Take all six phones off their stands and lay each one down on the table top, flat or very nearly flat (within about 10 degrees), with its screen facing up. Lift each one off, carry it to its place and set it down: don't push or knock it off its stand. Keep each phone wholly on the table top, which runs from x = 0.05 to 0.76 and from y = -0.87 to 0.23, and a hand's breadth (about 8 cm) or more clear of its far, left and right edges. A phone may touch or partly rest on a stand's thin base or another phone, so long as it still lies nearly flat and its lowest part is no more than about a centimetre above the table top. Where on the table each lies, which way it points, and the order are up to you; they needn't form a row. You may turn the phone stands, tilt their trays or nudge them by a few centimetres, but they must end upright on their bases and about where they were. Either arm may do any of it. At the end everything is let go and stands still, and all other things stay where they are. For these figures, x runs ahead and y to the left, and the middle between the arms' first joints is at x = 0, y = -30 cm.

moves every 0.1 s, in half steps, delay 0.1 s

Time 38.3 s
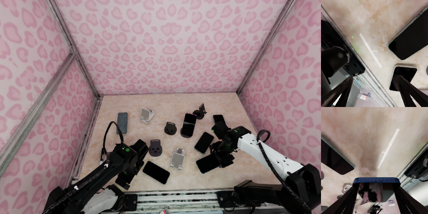C550 R577701317493600494536497407072 L463697297492600494545509589089

R486592472494498517490
R481556489497500516490
R480538491495500515490
R482528485491500514490
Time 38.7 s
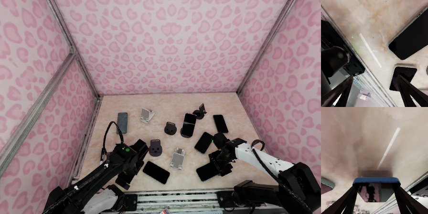C550 R577713315490599495537499407072 L463697297492600494545509589089

R487528476488500511490
R493524472485498507490
R497520472486498504490
R500516470484498503490
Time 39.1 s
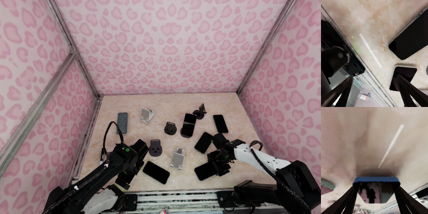C550 R575714315487599496537501407072 L463697297492600494545509589089

R500516468484500503490
R500516468484500503490
R500516468484498503490
R500516468484498503490
R500516468484500503490
R500508481491500501508
R500498494497500501500
R500496494496500501514
R500496494496500501514
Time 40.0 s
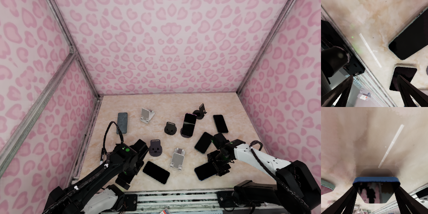C550 R575714316487599497537502407076 L463697297492600494545509589089

R498478495498498499514
R495462490496498501506
R475440510503488492500
R457426525509478486500
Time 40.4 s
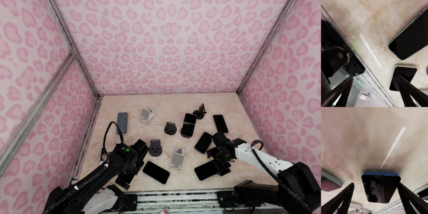C550 R575710319490599502538506408089 L463697297492600494545509589089

R440424545517466474500
R441430554523460465500
R447438560528458457500
R456442565533456452500
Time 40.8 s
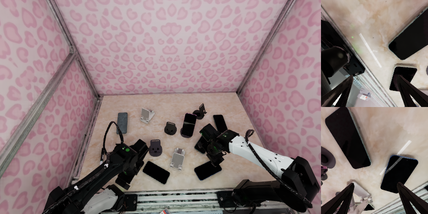C550 R562697332499598520558516420089 L463697297492600494545509589089

R461442571537452449500
R461444575539448448500
R461442582540446446500
R457442589542444447500
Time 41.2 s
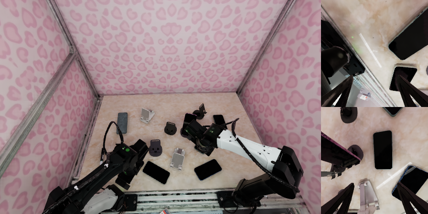C550 R553687345513589544579517441089 L463697297492600494545509589089

R452440596539448448500
R446438600537450454500
R451448585530458462500
R460458567521466471500
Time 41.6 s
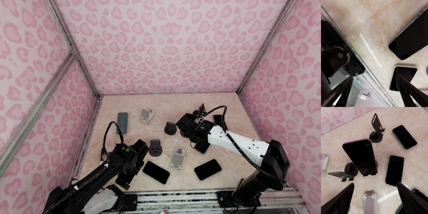C550 R546677360518574565593509464089 L463697297492600494545509589089

R474478540511478481500
R480492521502484488500
R489504509498490493500
R490508503496494494500
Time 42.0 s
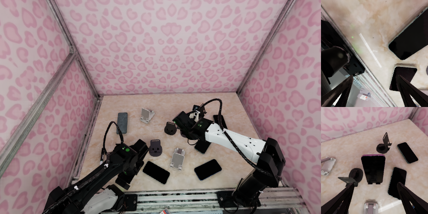C550 R544673365518568571596504472089 L463697297492600494545509589089

R491510501495494496500
R489512500494496498500
R492510499494496498500
R494508500
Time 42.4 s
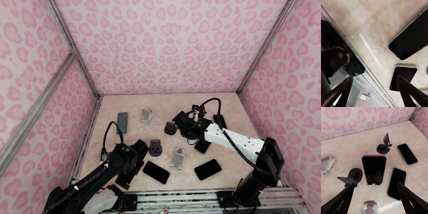C550 R543674365518568571596502473089 L463697297492600494545509589089

R495504496
R498504495
R498504495
R499504496
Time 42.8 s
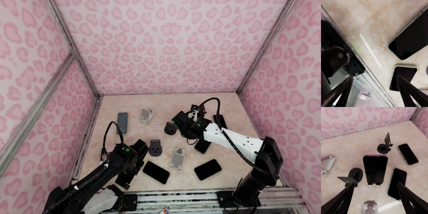C550 R543674365517569570597502474089 L463697297492600494545509589089

hold
hold
hold
hold
